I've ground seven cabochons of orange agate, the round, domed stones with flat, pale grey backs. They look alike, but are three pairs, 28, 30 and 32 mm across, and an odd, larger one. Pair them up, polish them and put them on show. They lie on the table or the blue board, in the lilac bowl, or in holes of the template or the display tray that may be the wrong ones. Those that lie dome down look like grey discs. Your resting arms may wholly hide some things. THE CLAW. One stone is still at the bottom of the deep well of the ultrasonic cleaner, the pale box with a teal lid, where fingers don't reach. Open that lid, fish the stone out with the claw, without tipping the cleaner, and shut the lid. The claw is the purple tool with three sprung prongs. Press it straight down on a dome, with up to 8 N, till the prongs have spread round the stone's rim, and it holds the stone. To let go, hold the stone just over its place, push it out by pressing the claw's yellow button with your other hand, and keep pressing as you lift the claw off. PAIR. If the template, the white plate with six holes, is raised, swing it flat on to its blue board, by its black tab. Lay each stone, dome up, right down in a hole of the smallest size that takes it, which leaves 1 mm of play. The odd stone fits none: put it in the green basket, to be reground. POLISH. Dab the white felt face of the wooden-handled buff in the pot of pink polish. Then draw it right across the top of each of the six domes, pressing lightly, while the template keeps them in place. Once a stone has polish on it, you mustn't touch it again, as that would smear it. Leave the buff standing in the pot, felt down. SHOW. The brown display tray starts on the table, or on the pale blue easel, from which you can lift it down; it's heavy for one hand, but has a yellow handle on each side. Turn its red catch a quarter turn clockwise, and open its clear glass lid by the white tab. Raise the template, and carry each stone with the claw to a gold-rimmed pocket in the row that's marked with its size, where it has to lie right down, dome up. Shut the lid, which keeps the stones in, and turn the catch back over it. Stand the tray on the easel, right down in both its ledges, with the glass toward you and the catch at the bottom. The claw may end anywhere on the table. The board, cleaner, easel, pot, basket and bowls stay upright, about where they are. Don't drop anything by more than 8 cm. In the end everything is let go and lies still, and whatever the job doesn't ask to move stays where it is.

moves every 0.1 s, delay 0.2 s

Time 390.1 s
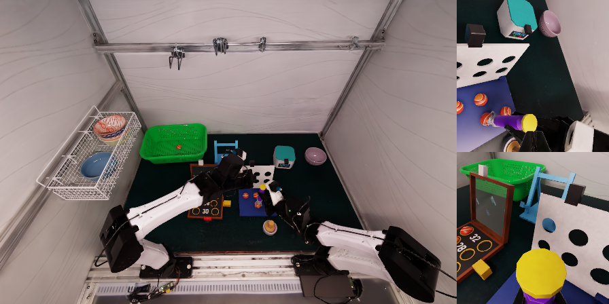C549 R533682348442528576580501560021 L524655350568556547572437471000

R499504502
R500506501
R500506501
R500509501
R501511500499500498490
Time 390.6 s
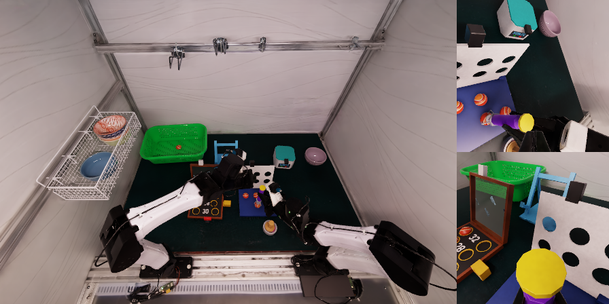C549 R533683348441525577580501561021 L524655350568556547572437471000

R501512500
R502511499498500497490
R502511499497500497490
R502511499497500497490
R502511499497500497490
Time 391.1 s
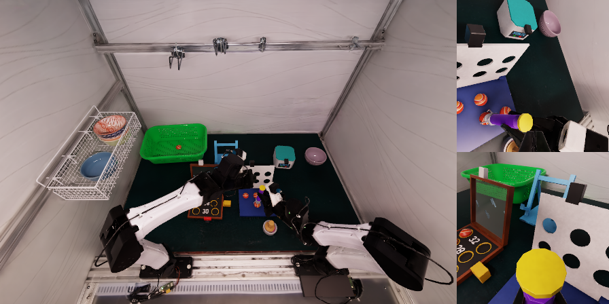C549 R533683349441524577580501561021 L524655350568556547572437471000

R502511499497500497490
R502511499497500497490
R502510499497500497490
R502510499498500497490
R502509499498500497490
R501508499498500497490
R501505499
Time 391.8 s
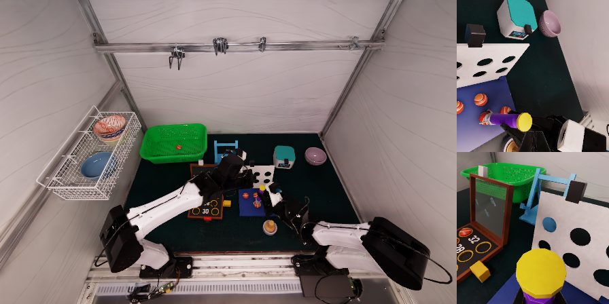C549 R533684349441524577579501561021 L524655350568556547572437471000

R501502500
R501502500
R501502500
R501502500
R501502500
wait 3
